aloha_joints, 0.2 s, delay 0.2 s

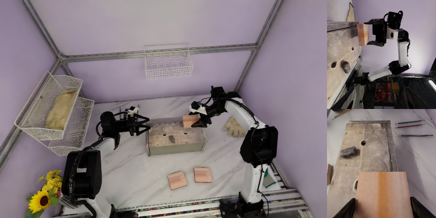R joints 5 119 108 -70 -51 -80, 414 -127 193, 2 79 -61, 100 -2 1, 72. L joints -4 104 57 49 84 -92, 373 113 248, 3 -100 0, 1 0 100, 61. Camera -50 55 882, 63 -4 -78, -8 -100 -2
[-0.067, 1.820, 0.999, 0.850, 1.474, -1.611, 0.67, 0.081, 2.075, 1.885, -1.223, -0.896, -1.390, 0.79]

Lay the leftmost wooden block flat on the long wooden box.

[-0.068, 1.843, 0.990, 0.907, 1.471, -1.656, 0.68, 0.063, 2.088, 1.817, -1.229, -0.945, -1.467, 0.34]
